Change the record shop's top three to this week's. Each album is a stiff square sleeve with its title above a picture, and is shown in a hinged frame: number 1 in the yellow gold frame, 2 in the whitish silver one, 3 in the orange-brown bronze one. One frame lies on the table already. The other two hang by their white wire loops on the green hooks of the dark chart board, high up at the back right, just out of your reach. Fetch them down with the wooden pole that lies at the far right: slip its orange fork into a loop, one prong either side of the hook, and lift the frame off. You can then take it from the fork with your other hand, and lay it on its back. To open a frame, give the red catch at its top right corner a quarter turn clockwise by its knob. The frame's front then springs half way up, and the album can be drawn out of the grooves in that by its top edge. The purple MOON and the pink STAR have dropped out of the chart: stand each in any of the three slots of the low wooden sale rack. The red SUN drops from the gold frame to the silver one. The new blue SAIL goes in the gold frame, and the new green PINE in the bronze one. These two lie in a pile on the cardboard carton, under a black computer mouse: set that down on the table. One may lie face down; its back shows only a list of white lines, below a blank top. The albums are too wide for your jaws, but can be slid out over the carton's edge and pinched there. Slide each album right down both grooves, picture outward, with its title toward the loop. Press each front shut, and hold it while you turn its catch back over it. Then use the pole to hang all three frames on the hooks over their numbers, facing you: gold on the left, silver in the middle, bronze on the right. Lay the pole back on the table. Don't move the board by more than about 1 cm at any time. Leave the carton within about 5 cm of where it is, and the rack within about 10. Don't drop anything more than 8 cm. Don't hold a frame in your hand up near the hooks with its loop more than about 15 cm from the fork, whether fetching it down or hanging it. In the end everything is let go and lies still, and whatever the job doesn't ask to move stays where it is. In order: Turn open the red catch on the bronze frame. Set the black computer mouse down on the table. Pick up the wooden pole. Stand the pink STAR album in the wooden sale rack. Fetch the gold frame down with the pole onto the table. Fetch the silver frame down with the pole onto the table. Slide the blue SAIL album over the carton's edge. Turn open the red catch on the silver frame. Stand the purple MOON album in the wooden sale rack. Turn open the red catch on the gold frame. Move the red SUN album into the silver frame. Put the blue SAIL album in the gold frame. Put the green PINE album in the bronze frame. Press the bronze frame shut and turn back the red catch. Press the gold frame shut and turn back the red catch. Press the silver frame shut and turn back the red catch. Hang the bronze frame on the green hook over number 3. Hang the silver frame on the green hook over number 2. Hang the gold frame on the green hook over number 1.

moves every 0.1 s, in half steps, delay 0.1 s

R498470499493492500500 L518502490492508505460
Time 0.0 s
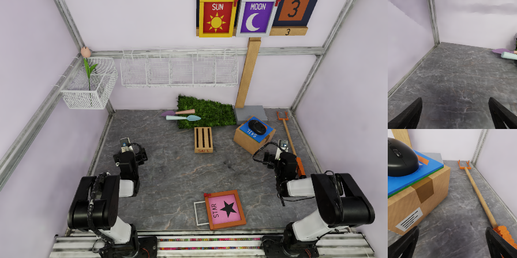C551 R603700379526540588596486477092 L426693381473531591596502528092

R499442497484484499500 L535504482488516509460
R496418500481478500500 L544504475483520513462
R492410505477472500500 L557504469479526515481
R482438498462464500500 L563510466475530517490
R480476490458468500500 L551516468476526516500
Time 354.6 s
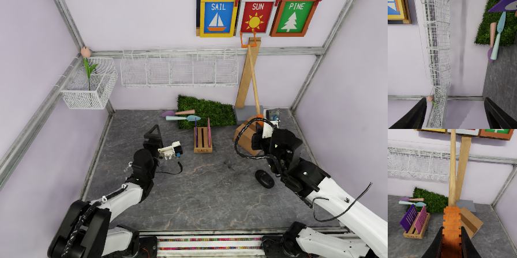C551 R562632366499521598600491503021 L464661379509502600498600499079

R544538482497492505490
R544540485498490503490
R541542488496490502490
R540544489496490502490
R539542491496488500490
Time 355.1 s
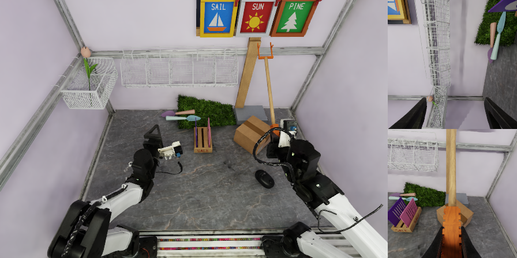C551 R577641363502524597600494500021 L464661379509502600498600499079

R535542493496486500490
R536542494496486500490
R534544498496484500490
R530542497496484500490
R529540502498482499490
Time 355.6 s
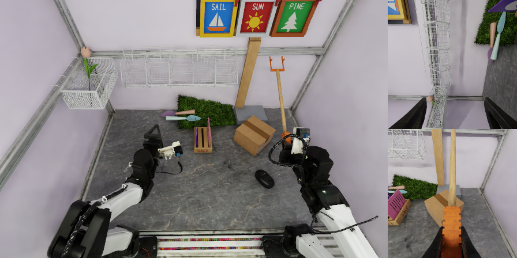C551 R592653361505530595600495496021 L464661379509502600498600499079

R528536503498480499490
R527528505501482498490
R528528508501480498490
R530532512502480497490
R529532513502482497490
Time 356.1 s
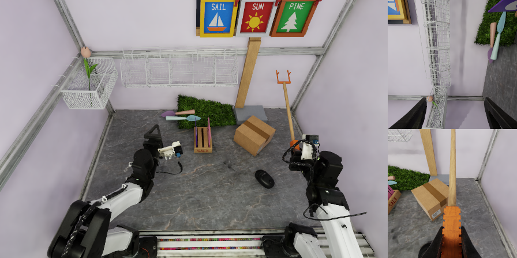C551 R604664360505538593600497496021 L464661379509502600498600499079

R528534515500482496490
R532530517500480496490
R534528517501482494490
R534534517500484496490
R531540519499482494490
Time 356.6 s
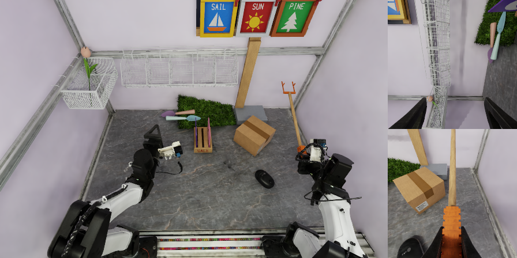C551 R616675361504545589600499496021 L464661379509502600498600499079

R530538521499484494490
R528544522497486493490
R528544527497486493490
R525536525499486494490
R521536527499488494490
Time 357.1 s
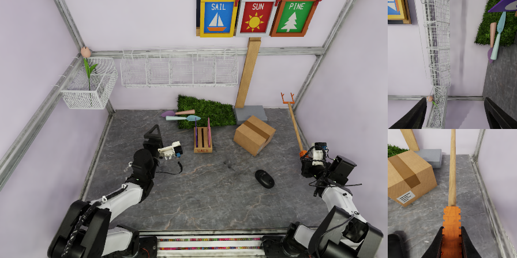C551 R624689363502553585600500497021 L464661379509502600498600499079

R520528532500488493490
R517528537499488494490
R518530539497490493490
R512512533500492493490
R511512532500492493490
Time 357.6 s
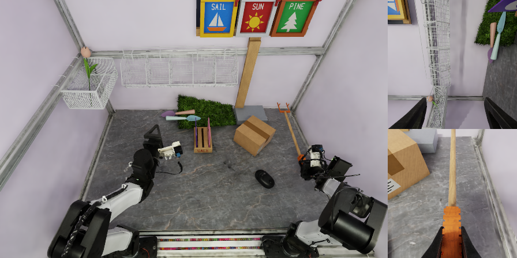C551 R628701366500561579600501499021 L464661379509502600498600499079

R509512531500494493490
R506518532499492494490
R501512524499494494490
R501508524500494496490
R502504527501494494490
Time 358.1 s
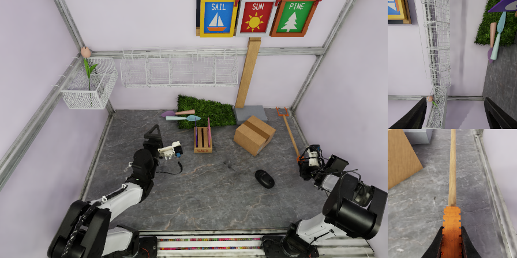C551 R630706368501565576600501498021 L464661379509502600498600499079

R502506527500492496490
R499506525500492496490
R500506523500492496490
R497508524499494497490
R498506522499494497490
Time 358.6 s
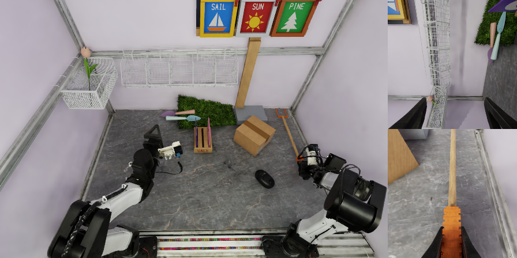C551 R631709370501567575600500498021 L464661379509502600498600499079

R497500520502494497490
R497496517504494498490
R497494517504492498490
R495494516504492498490
R495494516504492498490
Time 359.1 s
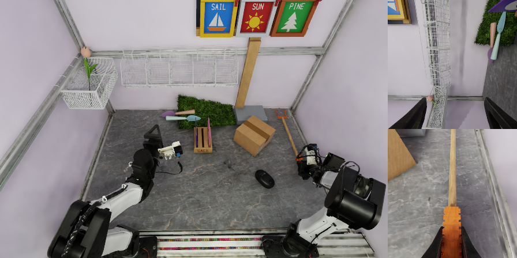C551 R632710371502567574600499498021 L464661379509502600498600499079

R493496512503494499490
R494496510503494499490
R494496506
R495498504
R496498502
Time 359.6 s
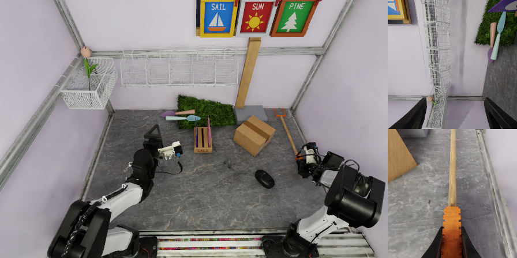C551 R631710372501567574600497501021 L464661379509502600498600499079

hold
hold
hold
hold
hold
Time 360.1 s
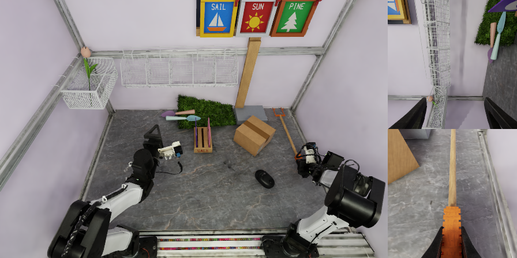C551 R631709372500566575600498502021 L464661379509502600498600499079

R500510500
R500520500
R500520500
R498522496
R496522495
R495524492
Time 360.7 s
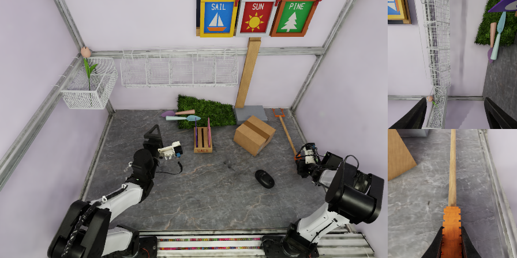C551 R632712373500566575600498502021 L464661379509502600498600499079

R495530490
R493530489
R493530489
R493526489
R493520489
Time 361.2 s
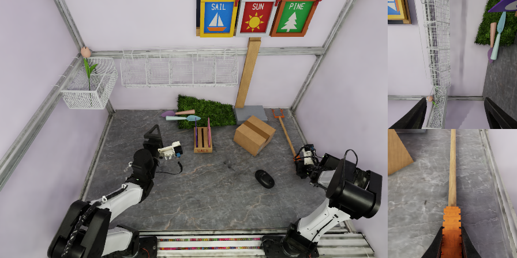C551 R632715374500566575600497502021 L464661379509502600498600499079

R493514489
R491512488
R491514488
R493512489
R495510490
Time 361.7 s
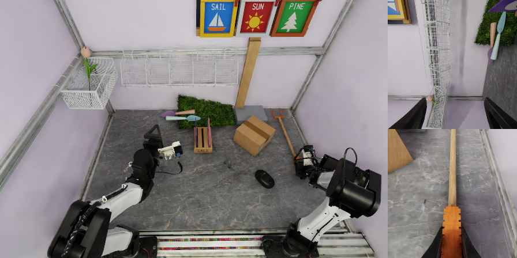C551 R632716374501565576600497502021 L464661379509502600498600499079

R495510490
R495512490495502504490
R495512490495502504490
R495512490495502504490
R495512490495502504490
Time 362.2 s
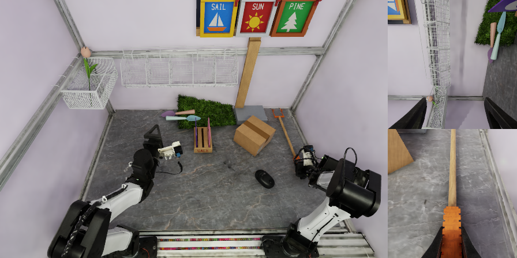C551 R632716374501564577600496502021 L464661379509502600498600499079

R495512490494502506490
R495512490494502506490
R495512490494502506490
R495512490494502506490
R495512490492502505529
R495510492493500503529
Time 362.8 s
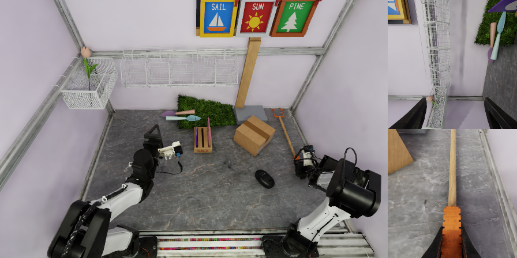C551 R631716373501564577600497502023 L464661379509502600498600499079

R499506494496500502524
R503498502
R502466497
R504434490
R506398487
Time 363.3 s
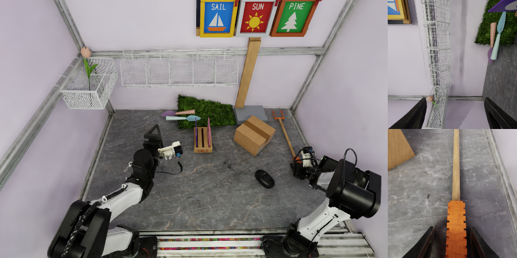C551 R629717371498568573600501502050 L464661379509502600498600499079

R513366498510498492500
R520352503514498490500
R516354501511498490500
R511398502509496494500
R509436505509496494500
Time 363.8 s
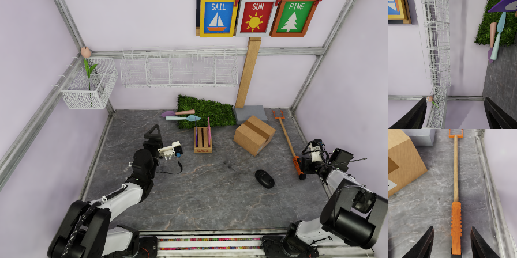C551 R630697367499569573600501500050 L464661379509502600498600499079

R509466508509496494500
R512466515511496490500
R518460520515496488500
R519458523516496486500
R519458523516496486500
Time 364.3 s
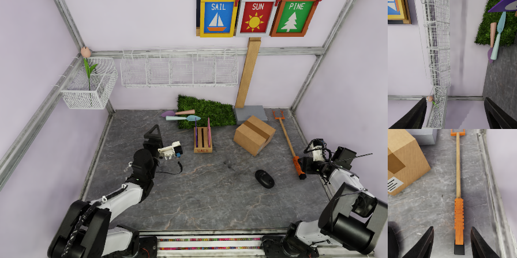C551 R628696365497571570600504500050 L464661379509502600498600499079

R517462522515496488500
R513470517512498491500
R508480510508500495500
R502490504
hold
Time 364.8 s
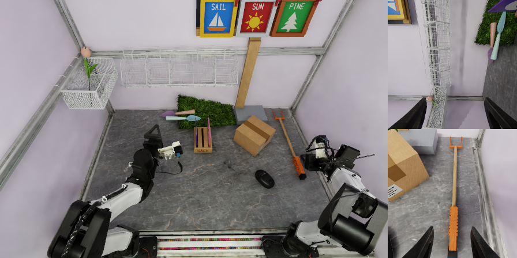C551 R631691368499566575600498502050 L464661379509502600498600499079

hold
hold
hold
hold
hold
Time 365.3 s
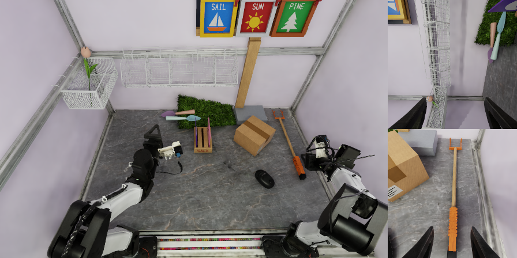C551 R631690368500566575600498502050 L464661379509502600498600499079

hold
hold
hold
hold
hold
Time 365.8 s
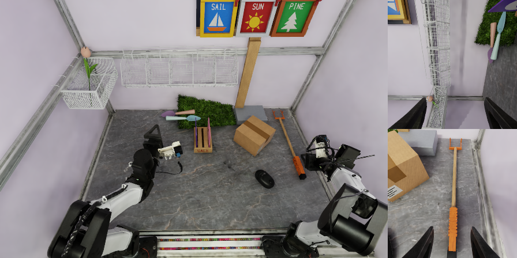C551 R631690368500566575600498502050 L464661379509502600498600499079

hold
hold
hold
hold
hold
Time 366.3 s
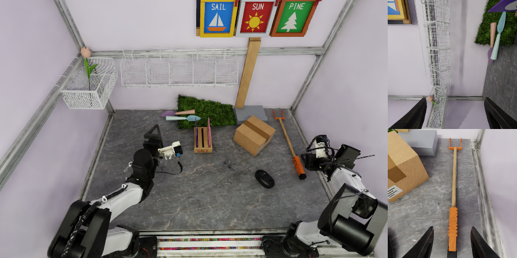C551 R631690368500566575600498502050 L464661379509502600498600499079

done
